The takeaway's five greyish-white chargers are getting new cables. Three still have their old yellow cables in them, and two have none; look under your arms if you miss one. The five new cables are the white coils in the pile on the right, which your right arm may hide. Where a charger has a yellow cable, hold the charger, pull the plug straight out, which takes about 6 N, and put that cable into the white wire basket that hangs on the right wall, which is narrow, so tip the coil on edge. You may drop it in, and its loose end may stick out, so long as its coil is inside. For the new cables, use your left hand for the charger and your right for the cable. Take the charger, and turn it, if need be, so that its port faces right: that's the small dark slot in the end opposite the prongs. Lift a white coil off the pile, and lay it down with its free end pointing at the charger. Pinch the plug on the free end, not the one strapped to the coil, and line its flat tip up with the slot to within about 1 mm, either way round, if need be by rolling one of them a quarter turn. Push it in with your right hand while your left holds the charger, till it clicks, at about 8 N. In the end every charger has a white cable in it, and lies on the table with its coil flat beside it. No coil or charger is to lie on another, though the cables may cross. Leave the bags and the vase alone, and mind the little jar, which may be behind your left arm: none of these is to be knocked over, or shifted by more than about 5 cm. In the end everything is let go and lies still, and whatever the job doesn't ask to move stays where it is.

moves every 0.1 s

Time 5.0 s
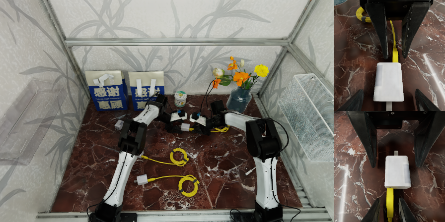C551 R536714388426566512517501599028 L523715391582556488486499401073

hold
hold
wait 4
R500499500500500501472 L500498500500500500460
R500500500500500501472 L500499500500500500460
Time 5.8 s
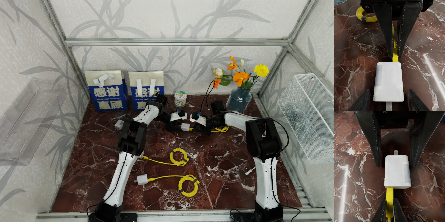C551 R536714388426566512517501599009 L523715391582556488486499401045

R500499500500500501489 L500498500500500500460
R499499499500500500492 L500498500500500499465
R499499499500500500492 L500498500500500499466
R500499500500500500492 L500498500500500500466
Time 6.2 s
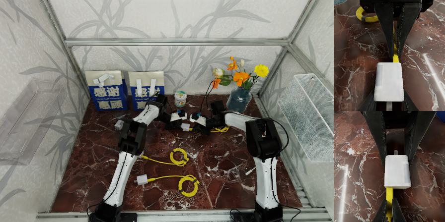C551 R536714388426566512517501599008 L523715391582556488486499401035

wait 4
R505499499
R511498498500501498492
R519497496500503497492
R526496494500504495492
R533495492500506493492
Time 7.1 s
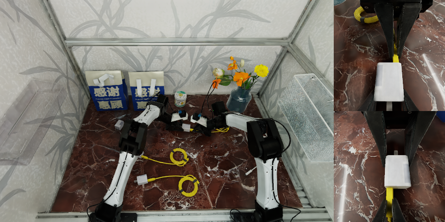C551 R538714386426566513518500598008 L525715390581556486484499401035

R538494494500507491492 L499499502
R540493496501508490492 L494499505
R543492497501509489492 L489499508
R548493497501511487492 L487501510501497501490
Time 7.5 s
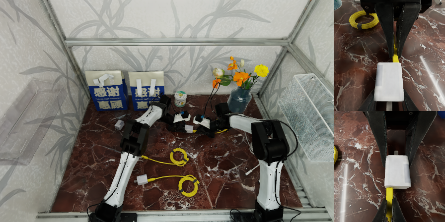C551 R541712383428567515520499598008 L528713387583553483481498402035

R555494496500513485492 L486503511502496502490
R552498498499512486492 L483505513502496504490
R547501501498511487492 L479507516502495505490
R543503503497510489492 L475509517502494507490
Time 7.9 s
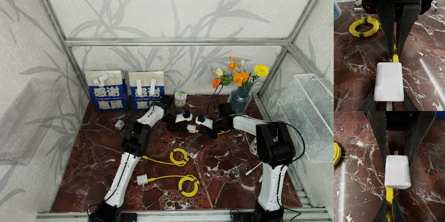C551 R544709382429568519522497597008 L531711386584550481479499402035

R542505502497510489492 L474511517501493507490
R541506502496510489492 L474512516501493507490
R542506502496510489492 L474512516501493507490
R542506502496510489492 L474512516501494507490
R541506502496510489492 L474512516501494507490
R542506502496510489492 L474512516501494507490
R542506502496510488492 L474512516501493507490
R541506502496510488492 L474512516501493507490
R541506502496510489492 L474512516501494507490
R542506502496510489492 L474512516501494507490
R500500500500500500492 L474512516501494507490
L474512516501494507490
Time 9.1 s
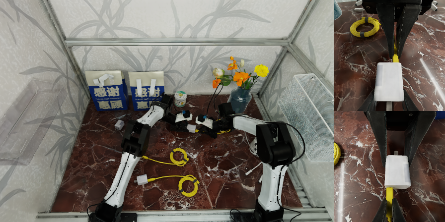C551 R543709383429568520522495597008 L531711386584550482479499402035

R503500501 L474512516501494506490
R507502499 L478513514502494506490
R511502498497502499492 L482514513503495506490
R513503497496503499492 L483514512503496506490
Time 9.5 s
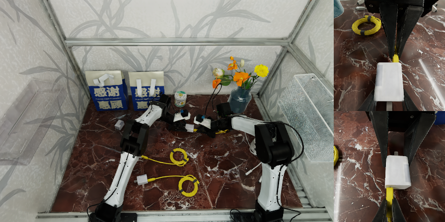C551 R541709383429567521521492597008 L529711387585550482481497402035

R513502497496503499492 L484513512503496507490
R513502497496503499492 L483513512503496507490
R513502497495503498492 L484513512503496506490
R513501497495502498492 L484512512503496506490
R513501497495502498492 L484512512503496506490
R513501497495502498492 L484513512503496506490
R513501497495503498492 L484513512503496506490
R513501497495503499492 L484512512503496506490
R513501497495503498492 L484512512503496506490
R547503493491511490492 L484513512503496506490
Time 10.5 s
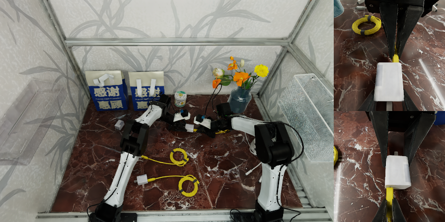C551 R541709383429567521521492597008 L529711387585550482481497402035

R581505488487519482492 L484513512503496506490
R586504485487520480492 L484513512503496506490
R583501484489520480492 L483512513503495506490
R547493486496510486492 L499505500
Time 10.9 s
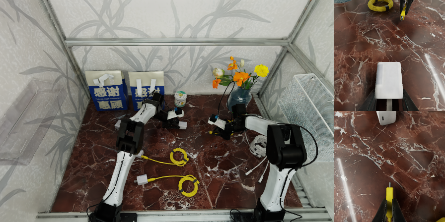C551 R565712380444579525540500591008 L518714394582557492491499400035

R522490485499504489492 L517503488500504499490
R521488488501504490492 L524499484499506498490
R524487489502505491492 L517497488499505498490
R519487494502504493492 L505496496
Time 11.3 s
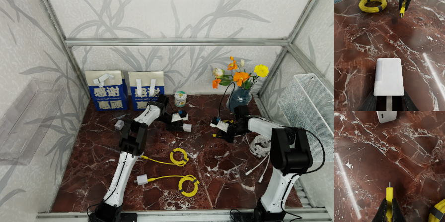C551 R569711376452584525543499590008 L525715390581558487485499401035

R514488498503502495492 L498496501
R509490502503501497492 L495496504
R507491502502501497492 L496496504
R506490502503501498492 L499496503
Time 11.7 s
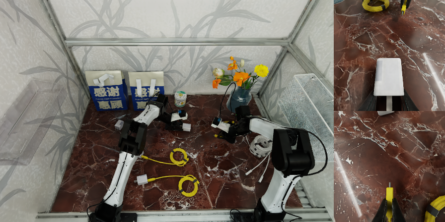C551 R571711375454585525544498590008 L523714391581557488486499401035

R506490502503500498492 L501498500
R505490502503500499492 L502501498
R504493502 L502504497
R501496501 L501505498
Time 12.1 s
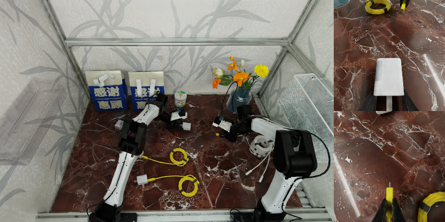C551 R572709375455585527545495589008 L524713391582556488485500401035

L501503498
L501502499
R499499501
R499499502
R500499502
R500499502
R499499502
R499499502
R500499501
hold
R499510500501484517492
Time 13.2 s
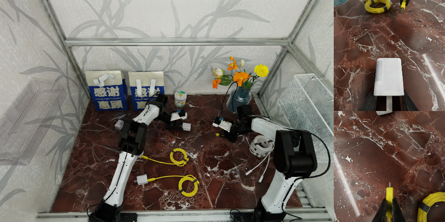C551 R572709375454585527543495590009 L523714391582556487485499401035

R497520498501468534492
R496522497500471531492
R491519488498479522492
R483503480499487513520
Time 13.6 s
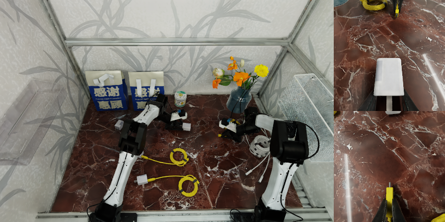C551 R576715378433572516525502597010 L523714391582556487485499401035

R482494487500492510520
R487497491499496507516
R491499493498497506500
R493501493497498504500
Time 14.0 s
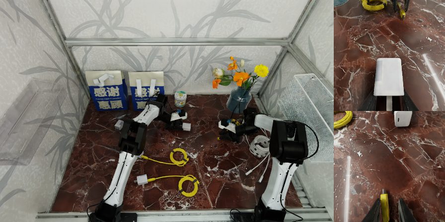C551 R573713376428568513519501598027 L523714391582556487485499401035

R495503494497499502500
R502491496
R508478498
R529470511495511494511
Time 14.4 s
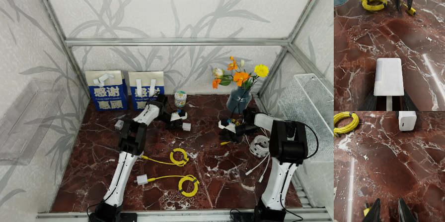C551 R572710375426567510518504598029 L523714391582556487485499401035

R548464523494522487511
R570469534490534479506
R584477540485543473500
R586492541483546471500
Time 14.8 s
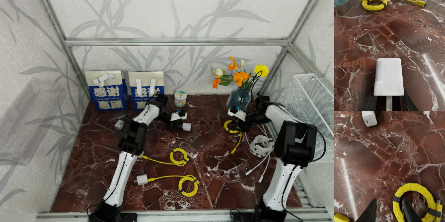C551 R590699388443578526545503589037 L523714391582556487485499401035

R586507537481548471500
R566530522481538478500
R548544508483529485500
R531536498488518490500
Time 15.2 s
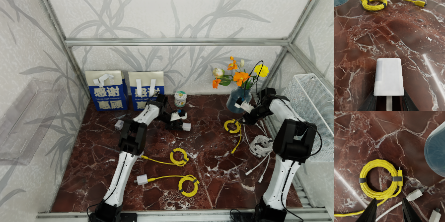C551 R605703396467590528571503571037 L523714391582556487485499401035

R522521499494512492500
R518511501497509494500
R516510501498507495500
R515509501499506495500
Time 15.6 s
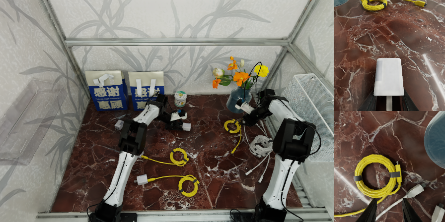C551 R607705395471592527574504567037 L523714391582556487485499401035

R514509502499505496500
R512508501499504496500
R508505502500503498500
R504505501
